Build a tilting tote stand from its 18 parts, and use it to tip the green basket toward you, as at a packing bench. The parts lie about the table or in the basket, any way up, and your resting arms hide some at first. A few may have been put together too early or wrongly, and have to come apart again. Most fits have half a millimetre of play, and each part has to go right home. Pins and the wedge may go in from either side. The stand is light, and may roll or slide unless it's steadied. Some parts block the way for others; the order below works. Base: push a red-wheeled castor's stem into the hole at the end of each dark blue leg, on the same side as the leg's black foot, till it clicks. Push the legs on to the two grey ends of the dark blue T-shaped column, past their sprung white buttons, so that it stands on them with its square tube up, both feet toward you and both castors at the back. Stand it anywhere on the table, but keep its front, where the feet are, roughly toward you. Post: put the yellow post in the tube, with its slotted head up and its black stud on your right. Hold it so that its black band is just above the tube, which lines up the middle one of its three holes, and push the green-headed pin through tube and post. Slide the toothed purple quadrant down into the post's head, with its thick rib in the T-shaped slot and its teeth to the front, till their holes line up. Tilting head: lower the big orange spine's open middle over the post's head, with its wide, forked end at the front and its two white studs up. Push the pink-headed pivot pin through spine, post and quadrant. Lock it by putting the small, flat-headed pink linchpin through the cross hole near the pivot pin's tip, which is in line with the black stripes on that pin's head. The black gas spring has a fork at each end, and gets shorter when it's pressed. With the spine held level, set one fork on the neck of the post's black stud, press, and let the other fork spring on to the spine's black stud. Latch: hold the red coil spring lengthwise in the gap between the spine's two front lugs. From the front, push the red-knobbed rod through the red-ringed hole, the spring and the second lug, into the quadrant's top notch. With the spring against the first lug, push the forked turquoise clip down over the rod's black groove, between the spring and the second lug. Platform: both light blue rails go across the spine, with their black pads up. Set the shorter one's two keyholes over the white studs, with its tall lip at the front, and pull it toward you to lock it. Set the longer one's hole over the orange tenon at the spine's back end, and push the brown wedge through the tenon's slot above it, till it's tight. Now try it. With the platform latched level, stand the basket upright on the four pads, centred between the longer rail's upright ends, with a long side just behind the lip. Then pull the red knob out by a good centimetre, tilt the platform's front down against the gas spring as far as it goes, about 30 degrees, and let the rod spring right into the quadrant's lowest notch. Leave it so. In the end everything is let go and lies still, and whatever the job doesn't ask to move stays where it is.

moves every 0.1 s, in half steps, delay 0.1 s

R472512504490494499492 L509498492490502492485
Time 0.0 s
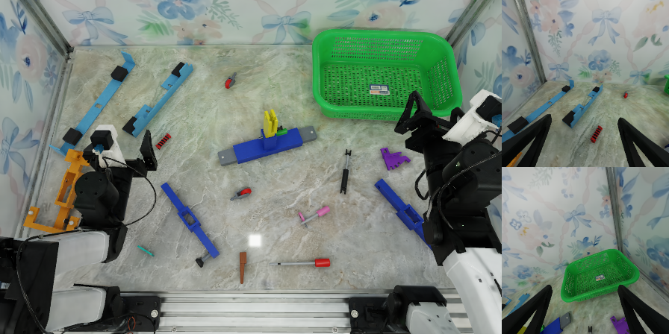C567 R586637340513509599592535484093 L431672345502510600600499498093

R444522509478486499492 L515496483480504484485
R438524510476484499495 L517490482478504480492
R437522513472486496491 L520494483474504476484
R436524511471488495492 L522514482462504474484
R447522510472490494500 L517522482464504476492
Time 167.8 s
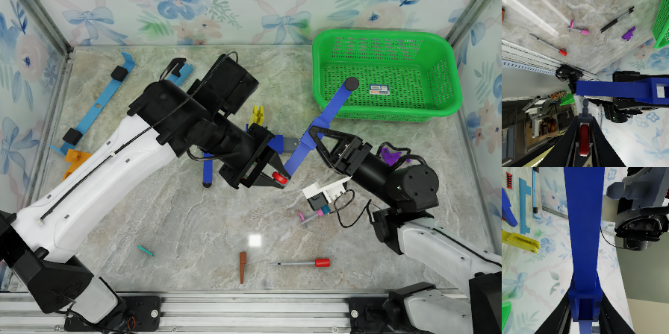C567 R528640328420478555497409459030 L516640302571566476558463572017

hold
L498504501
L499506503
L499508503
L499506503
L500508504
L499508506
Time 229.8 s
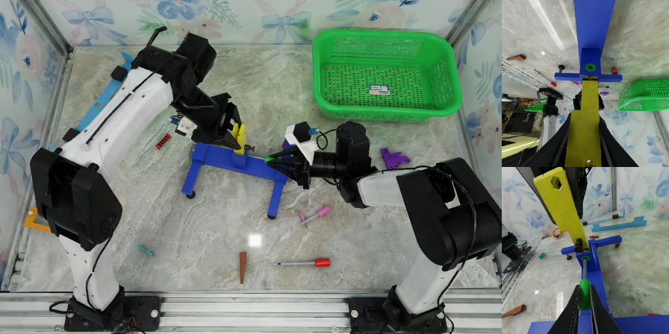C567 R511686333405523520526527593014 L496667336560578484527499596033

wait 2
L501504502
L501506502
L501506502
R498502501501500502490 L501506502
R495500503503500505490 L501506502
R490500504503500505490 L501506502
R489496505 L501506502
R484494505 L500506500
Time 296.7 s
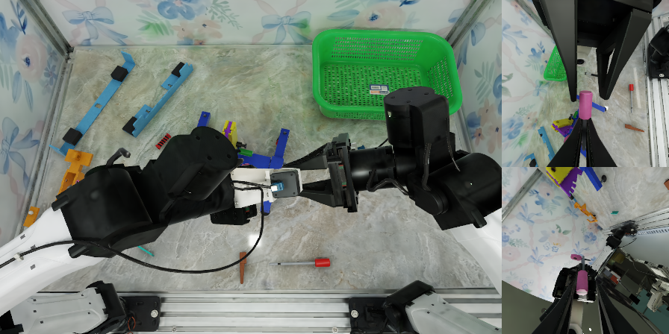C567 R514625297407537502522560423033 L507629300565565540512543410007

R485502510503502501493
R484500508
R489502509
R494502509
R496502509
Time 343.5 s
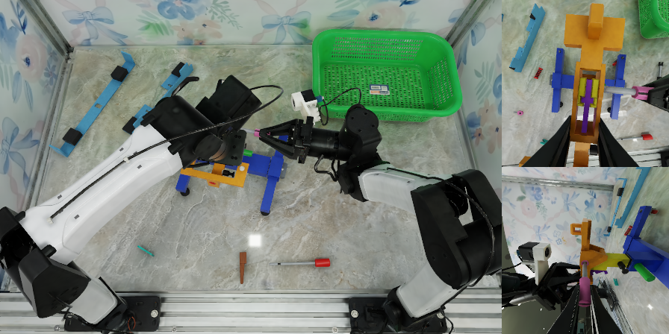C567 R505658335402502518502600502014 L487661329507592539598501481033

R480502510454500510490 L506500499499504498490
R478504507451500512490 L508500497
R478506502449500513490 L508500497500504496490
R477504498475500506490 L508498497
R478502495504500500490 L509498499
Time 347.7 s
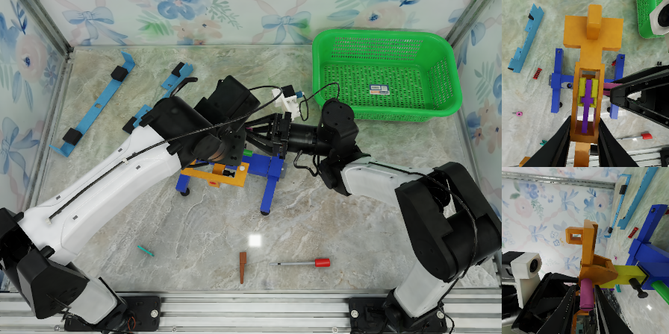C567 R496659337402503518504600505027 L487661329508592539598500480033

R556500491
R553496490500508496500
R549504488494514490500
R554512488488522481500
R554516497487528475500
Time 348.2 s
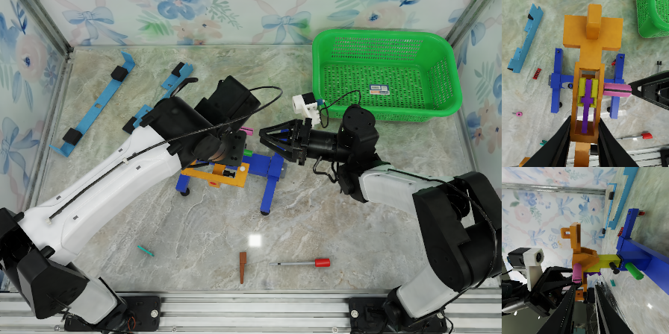C567 R507662336403507522508600501027 L487661329508592539598500479033

R555530506485532469500
R554544507479534463500
R554556507476532458506
R557558504477530455506
R557556504478528453505
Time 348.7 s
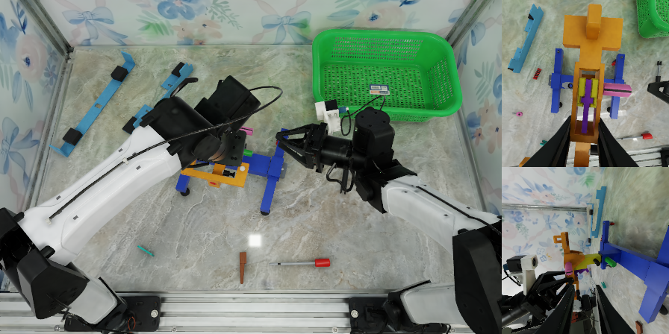C567 R516665335411527537525596490031 L487661329508592539598500479033

R557546504479526452500
R555536506481522451500
R557532504483518450500
R558534502482514448500
R558536499482512448500
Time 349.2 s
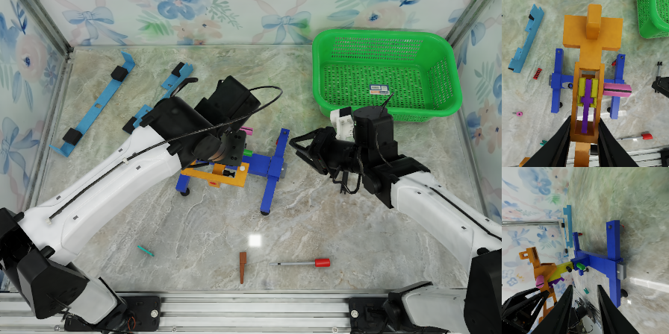C567 R526675336431558543551581472034 L487661329508592539598500480033

R559536496480510446500
R561540495479508447500
R560544493476504447505
R557546490475502445505
R557542490475500445500
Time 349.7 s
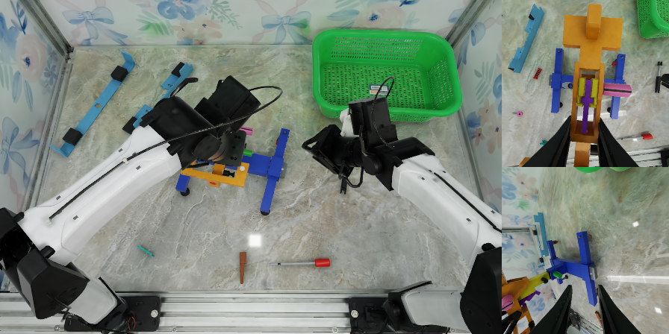C567 R535680336451578538570562464038 L487661329508592539598500480033

R556538488475498445500
R558536487473494446500
R555534487472492447500
R555532482472488447500
R554530480472488447500
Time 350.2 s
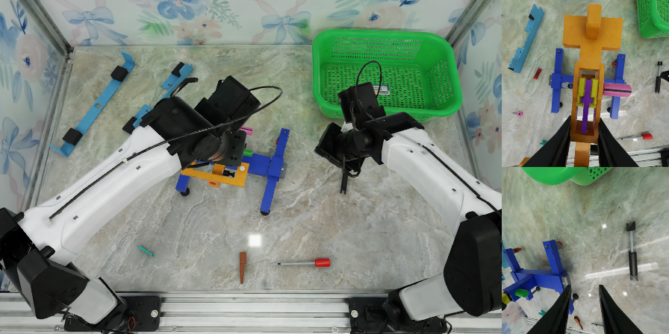C567 R545688337479595524586530459039 L487661329508592539598500480033

R554528480471486450500
R554526480471484450500
R543518482477488463500
R540514482478488464500
R536510482479488466500
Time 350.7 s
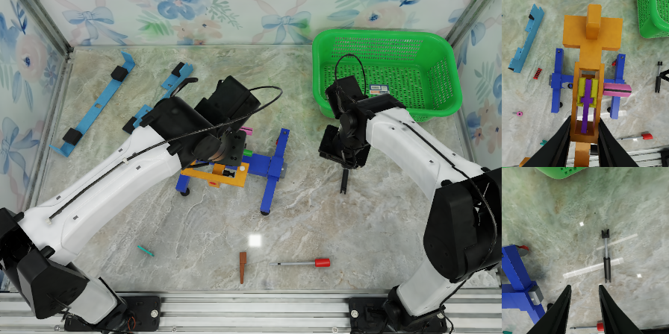C567 R552693335500600510593503464039 L487661329508592539598500480033

R534510486480488468500
R527508486482490476500
R527506486483492477500
R525502487483492477500
R526504489482492476500
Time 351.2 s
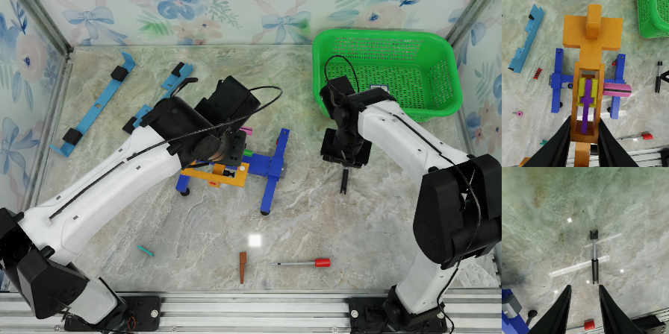C567 R555695335511599503595490470039 L487661329508592539598500480033

R528506487482490476500
R527506486482492476500
R519502486486494481500
R514498489489496486500
R511494488493498488500
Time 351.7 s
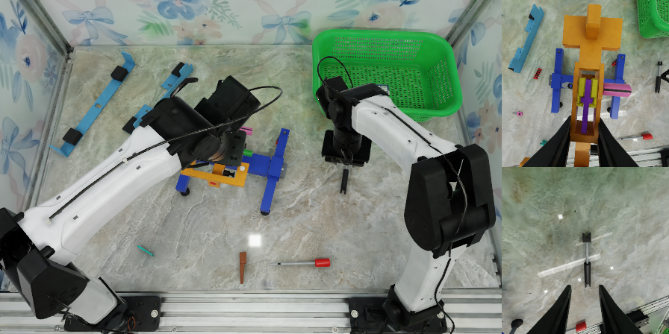C567 R558697335519598497595480475039 L487661329508592539598500480033

R510494489494498490500
R508494490495498492500
R507494489493500493500
R506496491494500494500
R506498494497500495500
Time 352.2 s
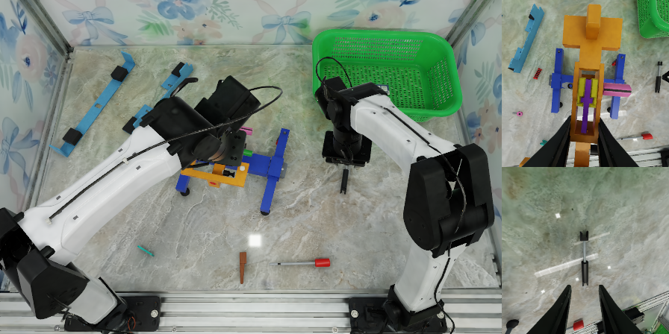C567 R559697334522597496595478476039 L487661329508592539598500480033

R504502495
R502502496
hold
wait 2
R502524496
R504542495
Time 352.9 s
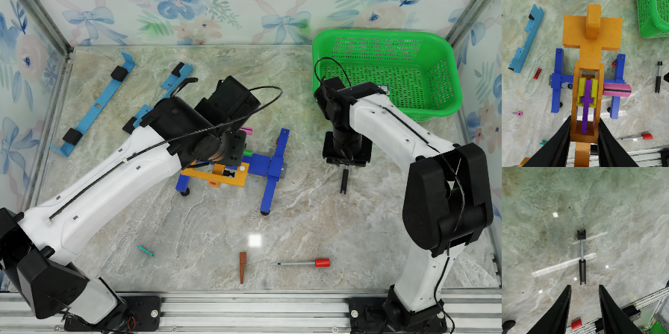C567 R560696334524597495594476477039 L487661329508592539598500480033

R504550495
R504548502
R503540508
R504534510
R504530510
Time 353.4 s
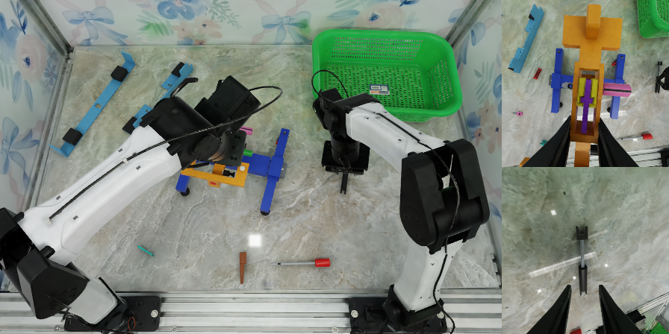C567 R560704331525597493594474478039 L487661329508592539598500480033

R503522508
R503520508
R503520505
R505522504
R507524503
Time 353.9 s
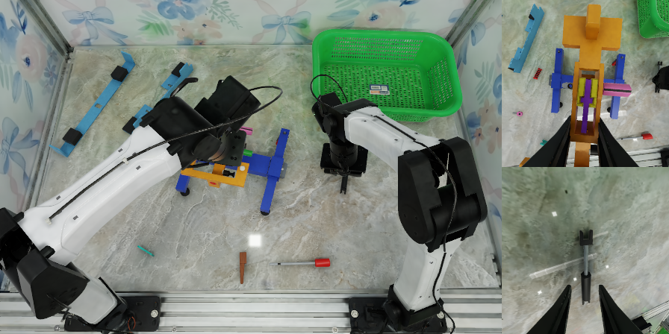C567 R560708332524597494594475477039 L487661329508592539598500480033

R508520505
R508514505
R508508505
R507506503
R507506503
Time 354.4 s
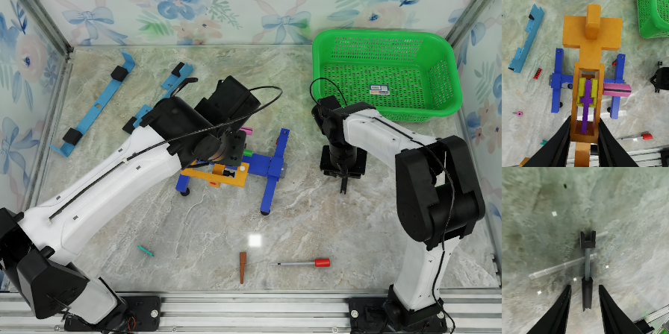C567 R560710332524597494594475478039 L487661329508592539598500480033

R507506503
R507506503
R505506504
R505506504
R505506504
R505506504
R505506504
R507506503
R507506503
R505506504503502501461
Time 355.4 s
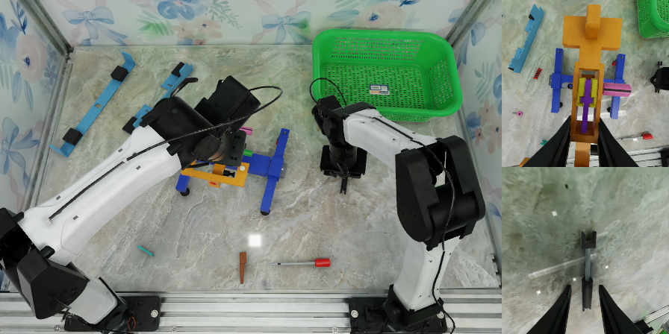C567 R560710332524597494594475478039 L487661329508592539598500480033

R505506504501502502461
R504502502500502500482
R498500501500500500487
R497500502500498500487
R497500502500498500487
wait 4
R496470500
R494438499
R483424496507506507490
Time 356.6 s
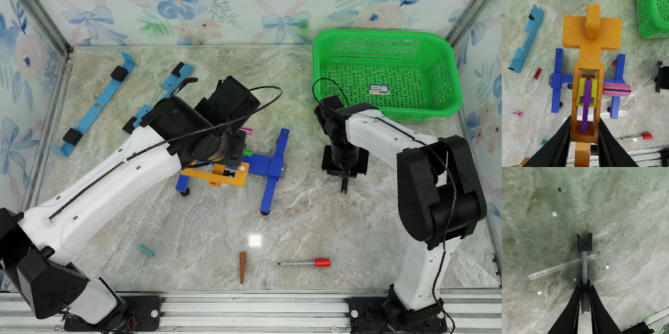C567 R561709333524597494594475477014 L487661329508592539598500480033

R475416490513510513490
R462422481519516523490
R451432479526522533490
R443450477527524540490
R436460481528526544490
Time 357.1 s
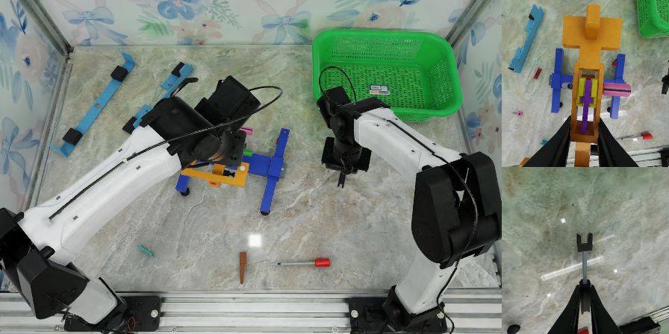C567 R557699332516599503594486470014 L487661329508592539598500480033

R428460491530524547490
R424458496530524552490
R421454498529522555490
R419452499528522556490
R417450500527520559490
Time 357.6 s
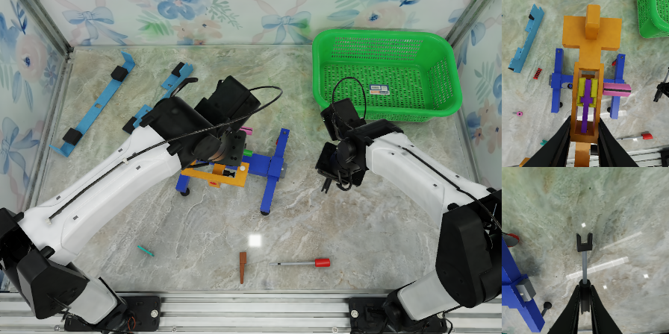C567 R548696328494598517590513458014 L487661329508592539598500480033

R416448498525518560490
R416446498525514562490
R415442499525512562490
R413440500521510564490
R411436501522508566490
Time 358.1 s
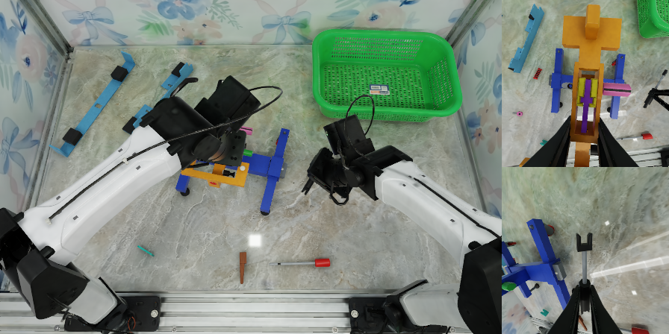C567 R536692325469590530577542452014 L487661329508592539598500480033

R411432501519504568490
R412430499519500568490
R409424498517496569490
R408422496517494569490
R407418494516490570490
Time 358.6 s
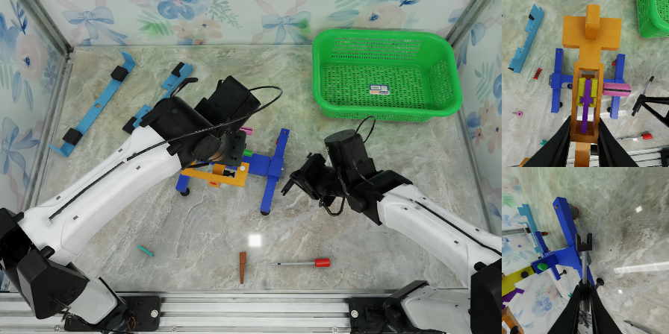C567 R524688323444574536557567452014 L487661329508592539598500480033

R409412493516488570490
R408408492516482570490
R408410489515480569490
R409414486511474566490
R413416481510472562490
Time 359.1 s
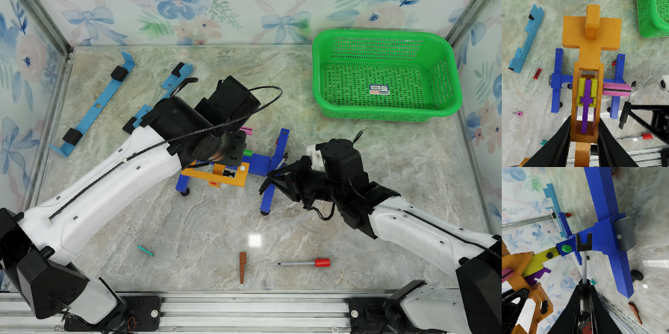C567 R510682321421550535534583456014 L487661329508592539598500480033

R434420485511476552490
R441422485513478546490
R448428485511478540490
R450436484511478536490
R455438485510480531490
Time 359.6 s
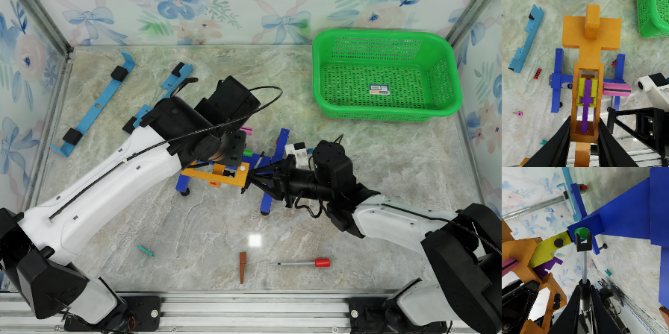C567 R499678320409531527518589457014 L487661329508592539598500480033

R468436490513484528490
R470436493514486522490
R470438497514490519490
R467444497512490516490
R469450496511492514490
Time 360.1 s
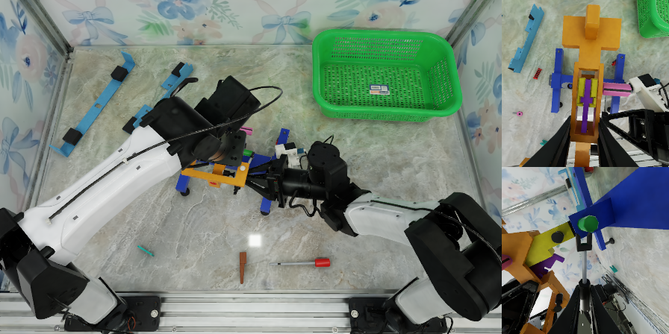C567 R495676319406525523513590458014 L487661329508592539598500480033

R471452499513492513490
R477454500512494511490
R482454502512496511490
R487454501512496511490
R488456500512496511490
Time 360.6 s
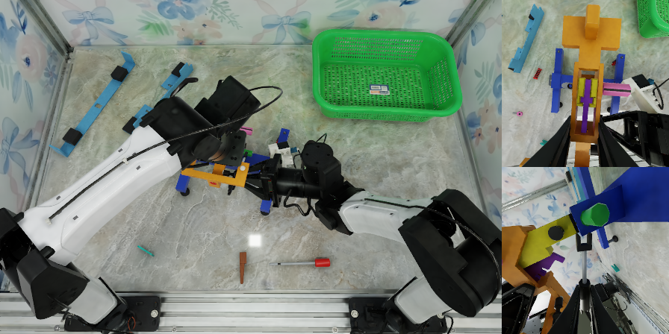C567 R492675319405524521513590458014 L487661329508592539598500480033

R488456500512496511490
R488456500512496511490
R490460499509496511490
R494470499507496507490
R499480498505498504490
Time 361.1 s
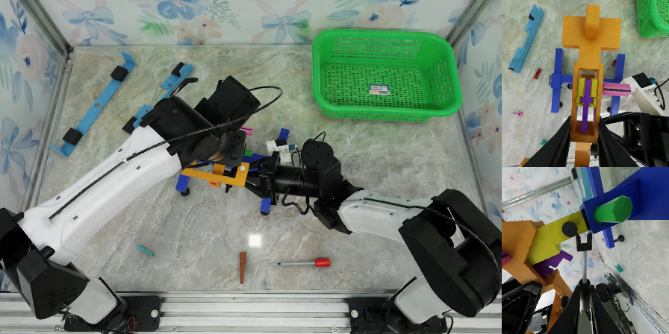C567 R490672319404520521511591461014 L487661329508592539598500480033

R499482498505498504490
R499484498
R500486500
R502492499
hold
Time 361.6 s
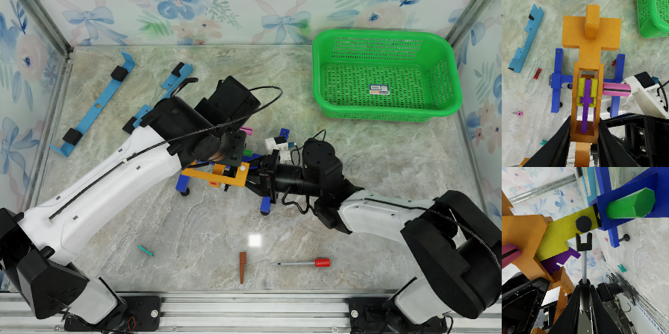C567 R490670320404518521509593464014 L487661329508592539598500480033

R501506497
R502508499
R502508499
R502508499
R502506499
R502506499
R502506499
R502506499
R503508501
R506508501
R506508501499496498490
R507508500
R506508501
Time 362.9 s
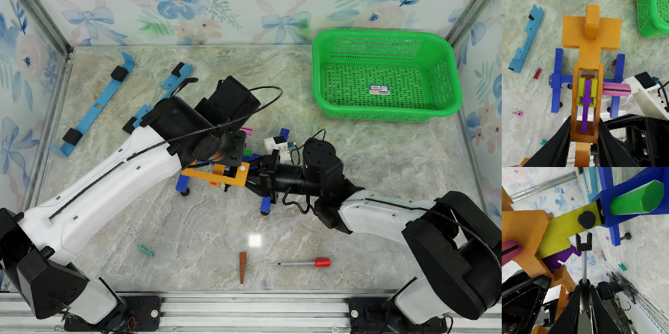C567 R490669319403517519509593463014 L487661329508592539598500480033

R504508502
R501506502
R501506502
R501506502
R502506503
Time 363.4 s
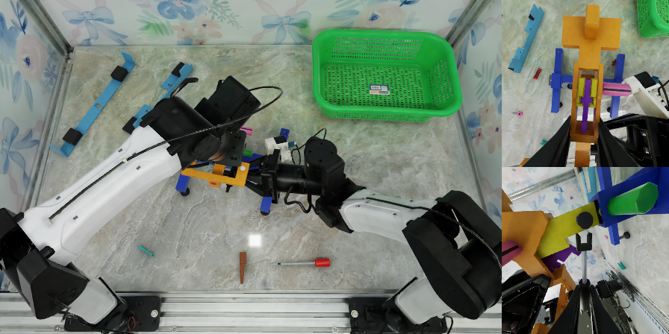C567 R491670319403517518510593463014 L487661329508592539598500480033

R502506503
R499506503
R498506501
R498504501
R498504501
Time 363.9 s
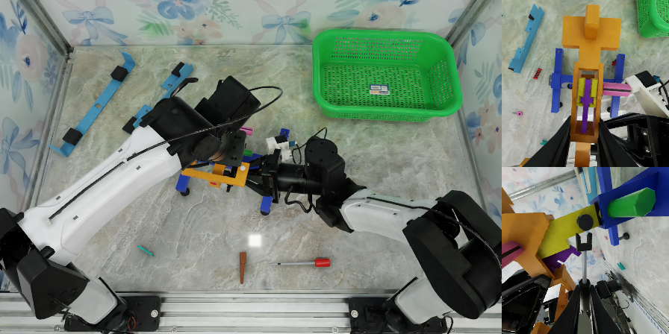C567 R491670319403518518510593464014 L487661329508592539598500480033

R498504501
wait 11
R501500502
R505498504
R502498503
hold
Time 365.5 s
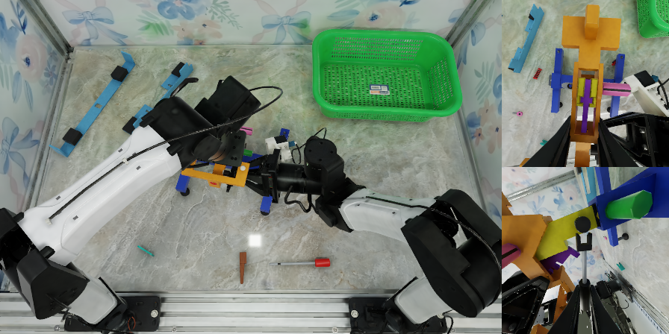C567 R491670319403518518510593464014 L487661329508592539598500480032

hold
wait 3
R504502502
R503502505
R501504506
R501504506
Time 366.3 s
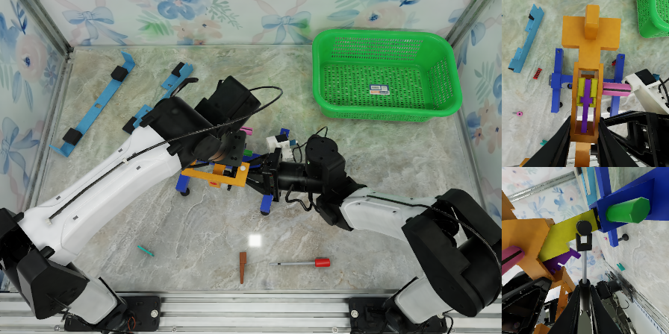C567 R492670320403518518510592463014 L487661329508592539598500480032

R503504508
R502504511
R504506510
R503504508
R503504505
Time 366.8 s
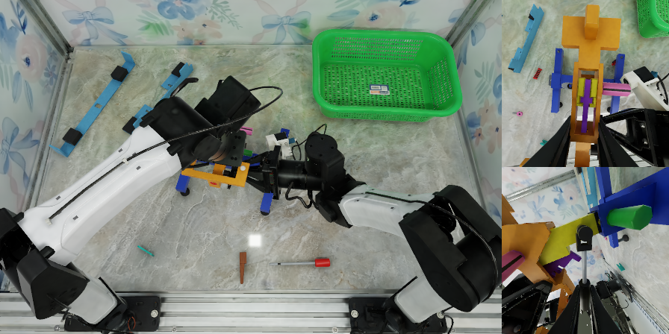C567 R491670321403518517510593464014 L487661329508592539598500480032

R503504505
R503504505
R503504505
R503504505
R503504505
R502504503
R501504502
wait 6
R503504505501504497490 L500500496498500501490
R506506510500508496490 L501502490497502502490
R507508515500508496490 L498504489
R509508518500508496490 L496504490495500503490
R508510521500508496490 L497502492
R509510522500508496490 L497502492
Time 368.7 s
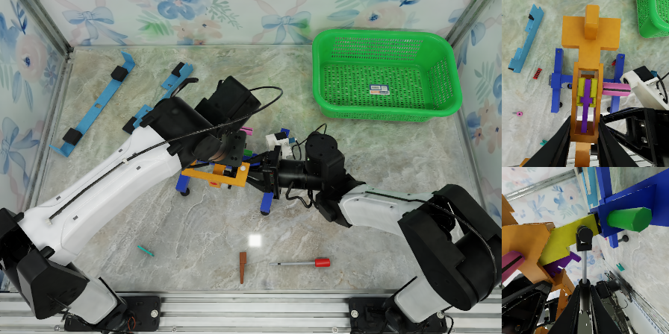C567 R491671321403517517510593464014 L487661329508592539598500480032

R508510521500508496490 L497502492
R510508520498508497490 L497504492
R507506515498506497490 L496502498
R504504510 L497502502498498501490
R505504508499504498490 L499500506
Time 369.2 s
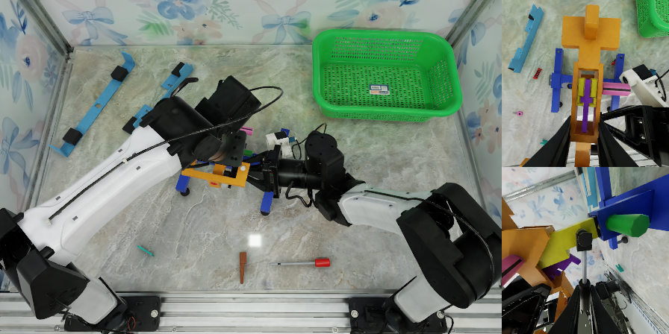C567 R492671322403518517511593465014 L487660329508592539598500479032

R504502507 L500500507502498499490
R503502505 L499500506
R504502507 L500500504
R504504507 L500500504
R503504505 L500500504
R504502507 L500500504
R503502505
R503502505
R503502505
R503502505
R503502505
R502502503
R502502503
R502502503
R502502503
hold
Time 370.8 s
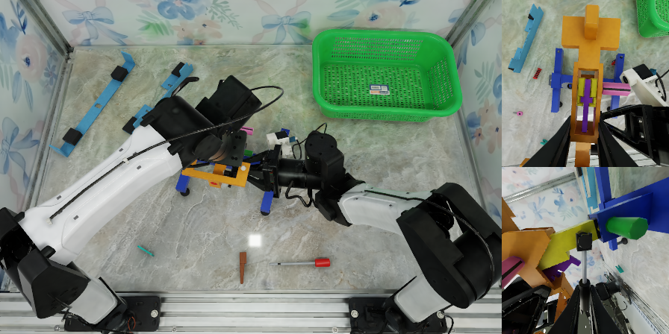C567 R492671322403518518511593465014 L487660329508592539598500479032

hold
hold
hold
R503502505497498499490
R505504508
R506506513
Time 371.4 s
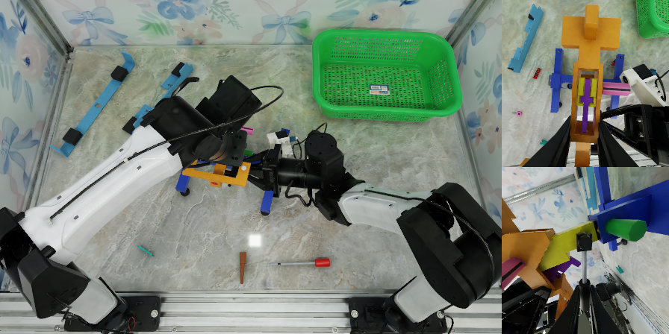C567 R492671323404519519511593464014 L488660329508592539598500480032

R506506513500496500490
R504508514 L497500499
R505508516502494499490 L496500500
R505508516502494499490 L496500500
R505508516502494499490
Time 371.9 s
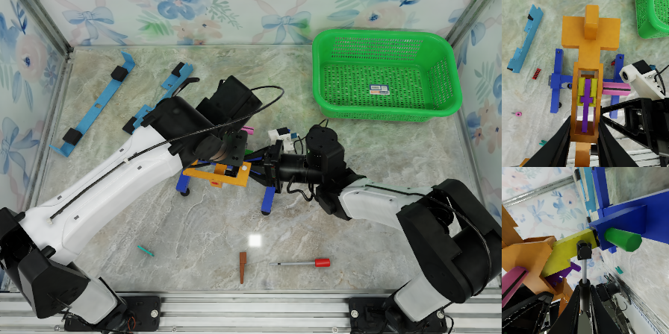C567 R493672326404520517512592463014 L488660329509592539598500480032

R505504511495494503490
R503498508489496505490
R501494506481496507490
R500492504476496508490
R500492504475496509490
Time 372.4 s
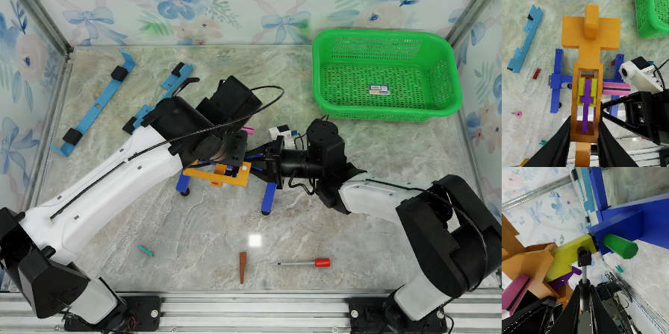C567 R493672327403520515512589457014 L488660329509592539598500480032

R500492504473496510490
R500494504481498507490
R499496503487498506490
R500500500493496504490
R500500500495496503490
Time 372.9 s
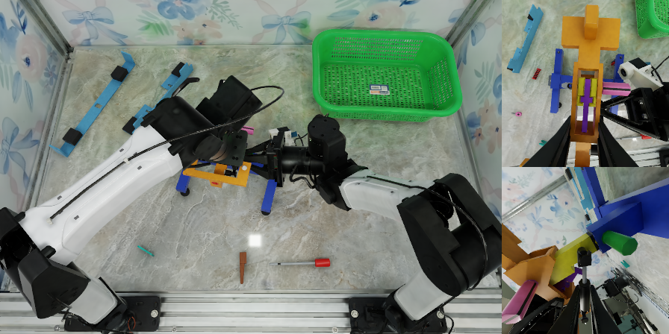C567 R493670328403519514509585448014 L488660329509592539598500480032

hold
hold
hold
hold
hold
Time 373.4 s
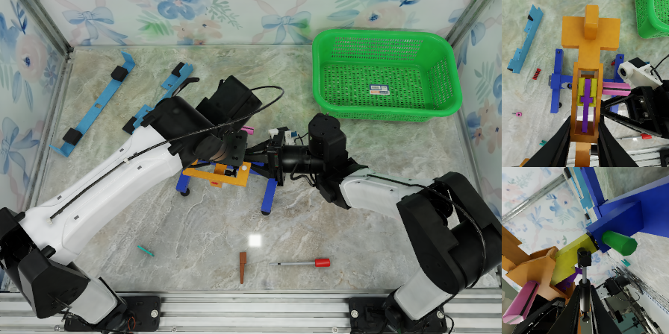C567 R494670328402518513509584447014 L488660329509592539598500479032

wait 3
R496498493
R494496490
R494494487
R494494487
R494492483
R492490479
R492490479
R494492480
R494494483
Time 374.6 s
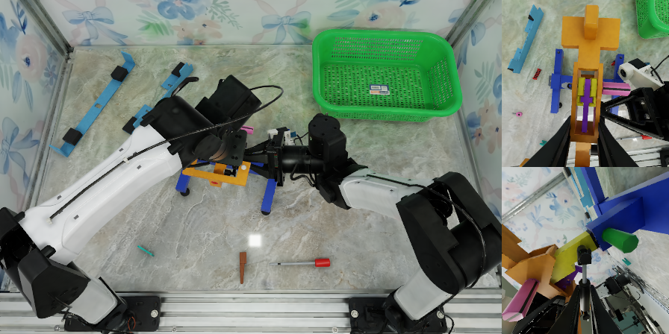C567 R493670328402518512509584446014 L488660329508592539598500480032

R495494484
R495494484
R495494484
R496496486
R497498492
